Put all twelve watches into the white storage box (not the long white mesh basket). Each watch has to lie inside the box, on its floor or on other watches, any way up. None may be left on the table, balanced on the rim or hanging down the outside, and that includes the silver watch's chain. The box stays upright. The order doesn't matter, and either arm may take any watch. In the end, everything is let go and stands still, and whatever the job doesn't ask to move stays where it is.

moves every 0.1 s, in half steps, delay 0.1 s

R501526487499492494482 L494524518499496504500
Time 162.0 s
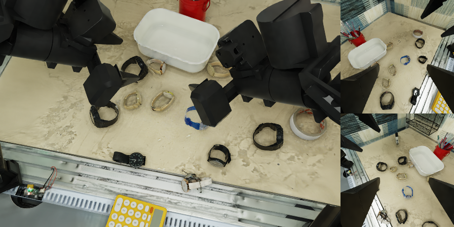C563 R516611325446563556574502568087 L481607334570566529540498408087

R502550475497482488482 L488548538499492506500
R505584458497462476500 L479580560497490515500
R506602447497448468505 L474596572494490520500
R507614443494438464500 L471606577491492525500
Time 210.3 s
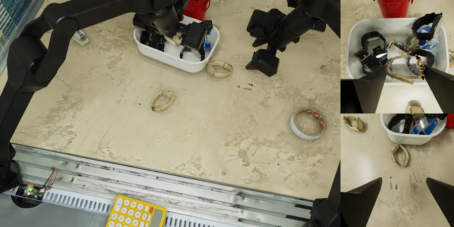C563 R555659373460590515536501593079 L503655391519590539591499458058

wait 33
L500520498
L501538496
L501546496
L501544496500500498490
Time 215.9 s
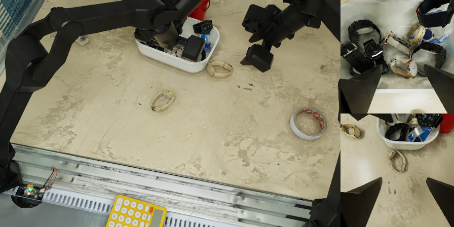C563 R551657377460589519542499591079 L502665390520590539591498458075

R445460554514544515500 L477442438500516500500
R446460552515544519500 L466448407500528502500
R445472554513542522500 L461478384499542502500
R441482557511538522500 L461498376499550502500
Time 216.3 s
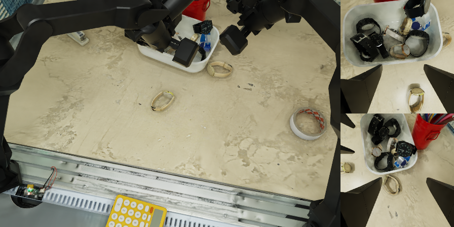C563 R539650388460583540567496574079 L497655377525590536584498446075

R452496548508526519500 L462526380500550502500
R464508539505518513500 L467536384502550500500
R482508521503508505500 L478538415502536500500
R495502505 L491534443500524500500
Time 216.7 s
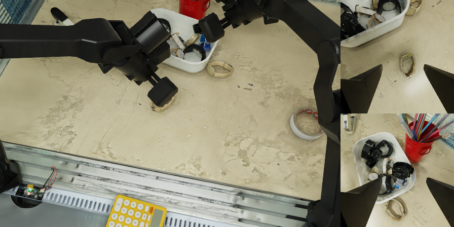C563 R530650396460576551579501562079 L490659354535590526562498421075

L498518474500510500500
L499508488
L500498500
hold
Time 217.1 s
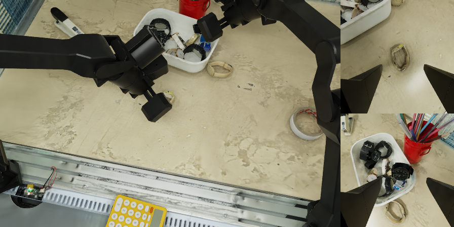C563 R530650397460576551579500561079 L489662349537590523556498417075

hold
R490520517 L511526510500504500495
R479540532500502500500 L521552518500508500495
R470552538 L528566522
R472554537 L529568520
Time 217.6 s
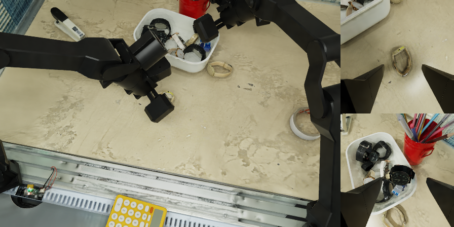C563 R527655401460576551579500561079 L492668351538590522553498415069

R478538530500498500500 L524552513
R483528523 L517538510
R490514511 L509518504
R495504503 L504506501
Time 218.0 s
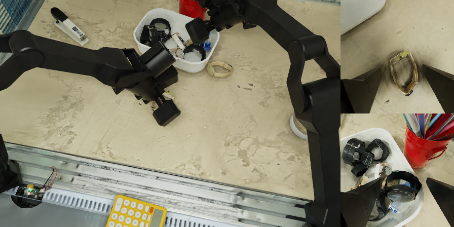C563 R524663406461576551579500561079 L496678354538590522553498415071

hold
hold
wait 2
R500500500500500500460
R500500500500500500460
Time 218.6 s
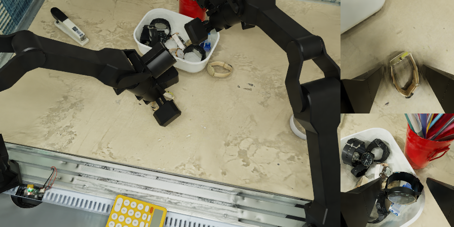C563 R523663406460576551579500561079 L496678354538590522553498415071

R500500500500500500460
R500498500500500500460
R492482502502498501460
R482468504504496501460
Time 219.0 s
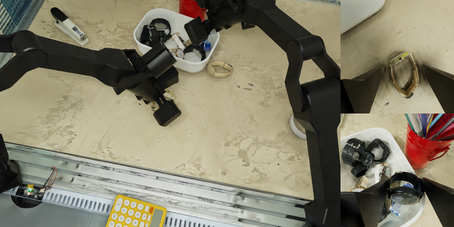C563 R523663406460576551579500561054 L496678354538590522553498415071

R469470507506518501490
R459480510506542501490
R459496510511556504490
R465500510516556507490
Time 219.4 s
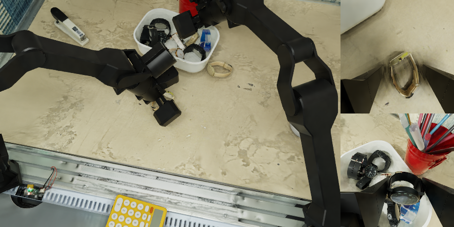C563 R516659408470574560588497547054 L496678354538590522553498415071

R474508510517554510490
R473512508517552512490
R479516507515540511490
R482516504512528507490
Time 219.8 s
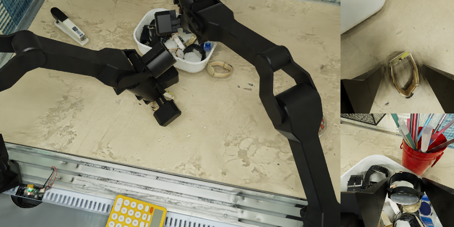C563 R510660410491564576599499512054 L496678354538590522553498415071

R492510502507512503490
hold
hold
hold
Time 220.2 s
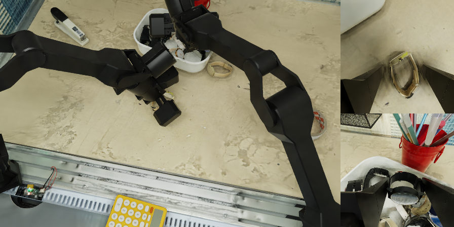C563 R508663411497561579600500504054 L496678354538590522553498415071

hold
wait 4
R500518502
R499536504498502500490
R501540504
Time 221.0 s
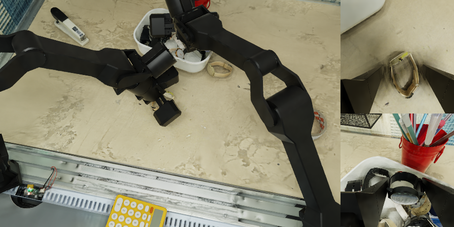C563 R508664411497561579600500504054 L496678354538590522553498415070

R500532502
R500516502
R498506500
hold
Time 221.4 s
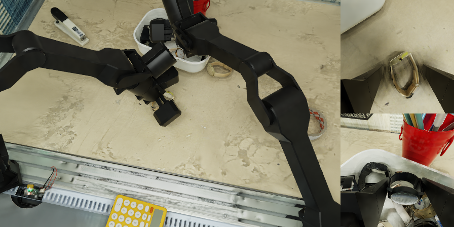C563 R508669411497561579600500504054 L496678354538590522553498415070

hold
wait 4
R502500500500500500514 L500498500500500500460
R502500500500500500514 L500498502500500500460
R500498500500500500514 L500500500500500500460
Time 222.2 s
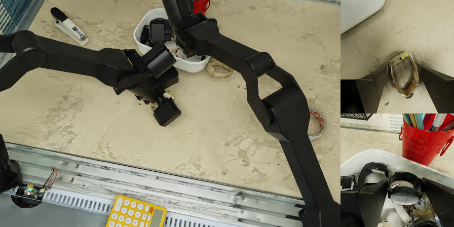C563 R508669411497561579600500503061 L496678354538590522553498415049

L500500500500500500460
R508472482498498499500 L500500500500500500460
R516446461498494499500 L500500502500500500460
R551436435479478490500 L500500500
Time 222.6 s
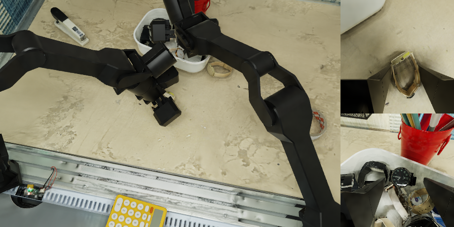C563 R509668410497562578600500504068 L496678354538590522553498415041

R580440413461464482500
R602470402448454481500 L500498500
R610498400445452486500 L500498500
R600524401461468493500 L502470510500498500490
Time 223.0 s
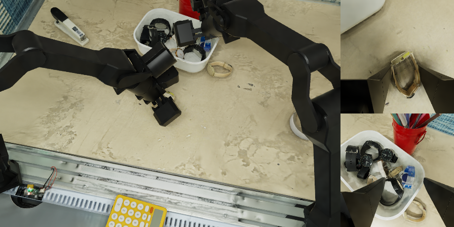C563 R523656394489579561597495524068 L496678354538590522553498415041

R591540397473480498500 L504442518500496500490
R555544417490492500500 L514416552503490495490
R522538437 L521404581506484490490
R503520469 L529408606509480488490
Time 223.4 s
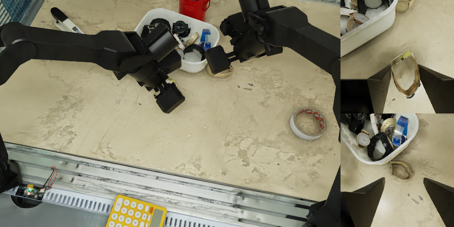C563 R541664372481590540591501542068 L498666361539589524556498418041

R502506491 L531424614509480488490
R500496502 L532448618508482490490
R500496502 L532464622508482490490
R500496502 L526492595506488492490
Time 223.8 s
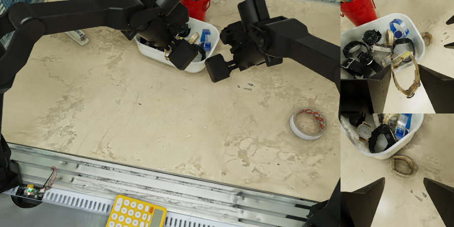C563 R541665370481590540591501542068 L505653384542584535567498426041

R500496502 L520510567505492495490
L510514533
L503506512
hold
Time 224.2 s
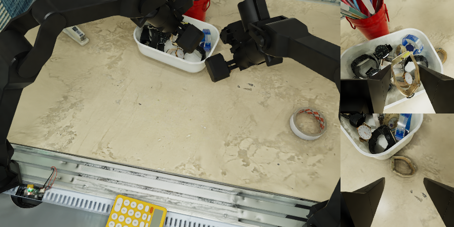C563 R541665370481589540591501542068 L508655395542582539571497429041

hold
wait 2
R495526514500500498517 L499508521502520500490
R487550526498500499517 L499516541502542500490
R485566532498500499508 L500530545504552499490
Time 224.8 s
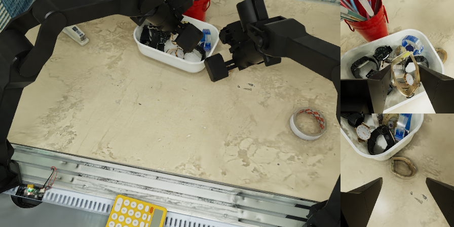C563 R540668371481590540591500542082 L508655397546581536564497424041

R485568532 L501540539505550497490
R487552526 L501540522503530497490
R492538518 L502534510501510498490
R498518509 L501518504
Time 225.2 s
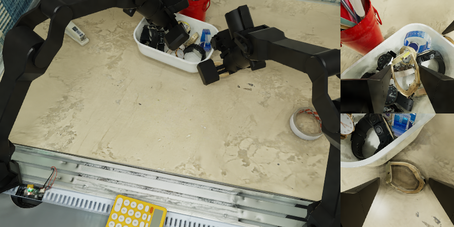C563 R538680377482590539591500542086 L508663404556580523541497409041

R499506504 L502506500
hold
hold
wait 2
R502500500500500500460 L500500500500500500515
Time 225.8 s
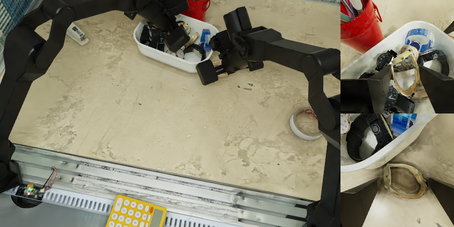C563 R537681378482590540591500542086 L508664404556580524542498409041

R501500498500500500460 L500500500500500500515
R500500498500500500460 L500500500500500500514
R500498500500500500460 L500498500
R504478493500500500460 L487474489
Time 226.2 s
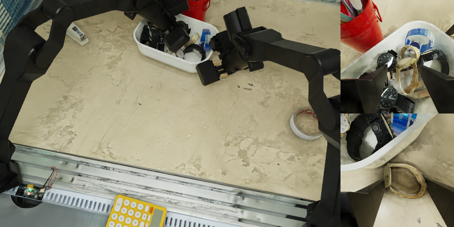C563 R537681378482590539591500542063 L508664404556580523542497409055

R507460484500500500460 L475450479
R506432474500494500490 L446432455499492502500
R505410468500486500490 L425430435497484503500
R491404479502478500490 L411440418497478503500
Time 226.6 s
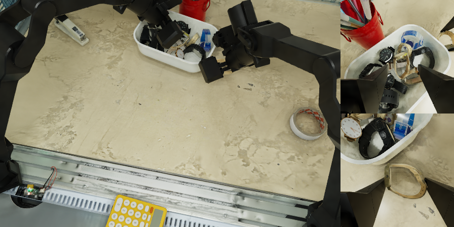C563 R539672374481590539590500543063 L501654398554580525545497411054

R476408493502474500490 L410450412497476503500
R453434519502470500490 L409464408497474503500
R439456537500468500490 L404470407497472503500
R429488549502470501490 L406480407497474503500
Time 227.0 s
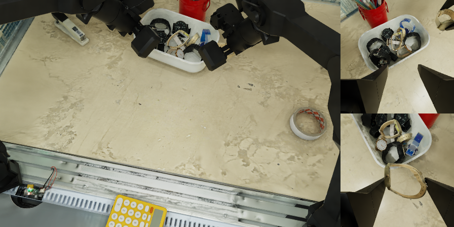C563 R533656375474590536581500559063 L483643381548582532559497419054

R426506552502472501490 L409486408499476502500
R442514542502480500490 L428494428499484502500
R457514528500486500490 L447498449500492502500
R480508513500494500490 L474500475
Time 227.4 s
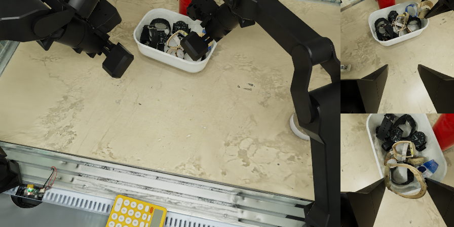C563 R520657384468590531569500572063 L467639365542583538570498429054

R495502505 L492500492
R500500500
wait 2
R501518504
R502536508
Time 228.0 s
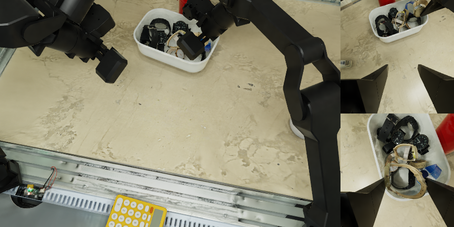C563 R518659385467590530568500573063 L465639362541583538570498429054

R501540504
R500532502
R500514500
R500506500
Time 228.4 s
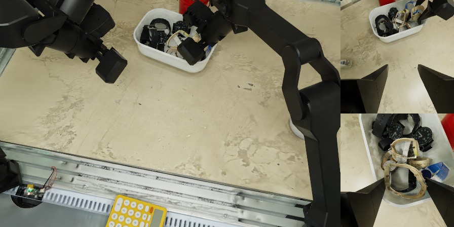C563 R519665386468590531568500573063 L465639362541583538570498429054

hold
hold
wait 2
R500500500500500500516
R500498500500500500516
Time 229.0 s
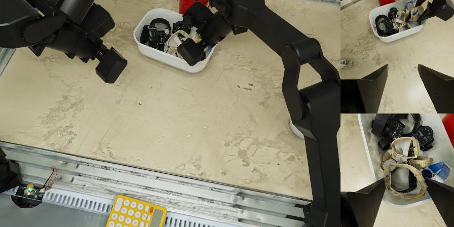C563 R519665386468590531568500573063 L465639362541583538570498429054

R500498500500500500516
hold
R504476493
R511450485
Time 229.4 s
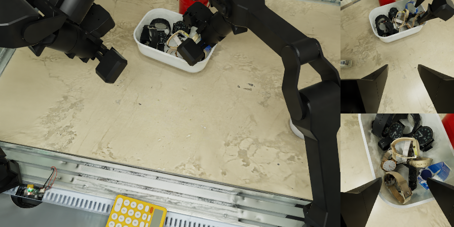C563 R519665386468590530568500573080 L465639362541583538570498429054

R516420463505514503500
R520406444508530506500
R519420424511542512500
R518438412513548513500
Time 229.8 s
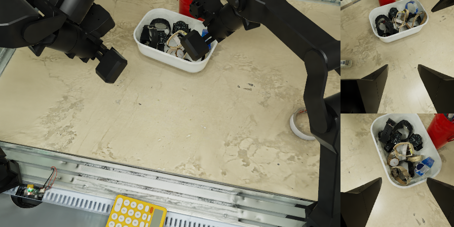C563 R522649377470587538577499564080 L465639362541583538570498429054

R515466425511534512500
R511484440508518506500
R506496472503506503500
R500500490
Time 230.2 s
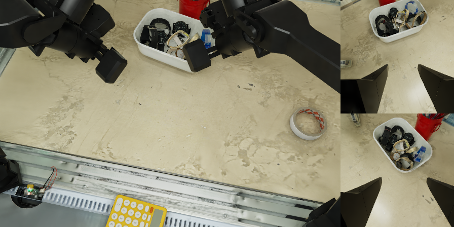C563 R524642364473583550588500547080 L465639362541583538570498429054

hold
hold
hold
hold
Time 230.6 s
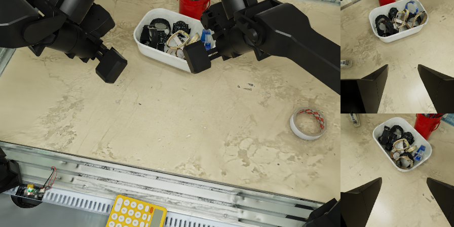C563 R524642364474582550589500546080 L465639362541583538570498429054

hold
hold
hold
hold
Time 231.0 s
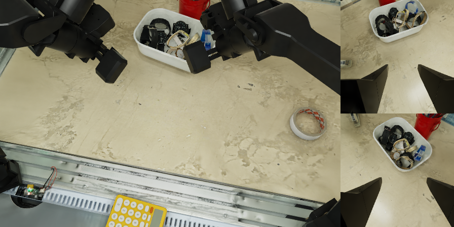C563 R524642364474582550589500546080 L465639362541583538570498429054

hold
hold
hold
hold
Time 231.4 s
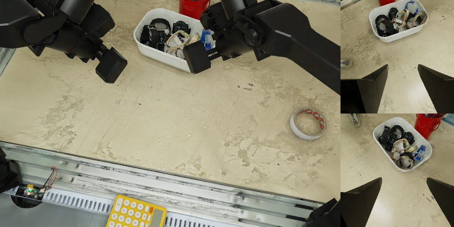C563 R524642364474582550589500546080 L465639362541583538570498429054

hold
hold
hold
hold
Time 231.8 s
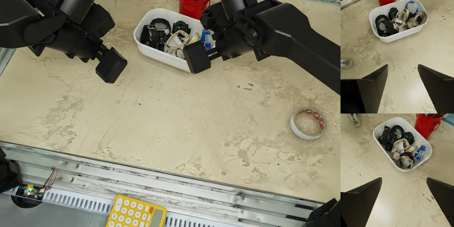C563 R524642364474582550589500546080 L465639362541583538570498429054

done
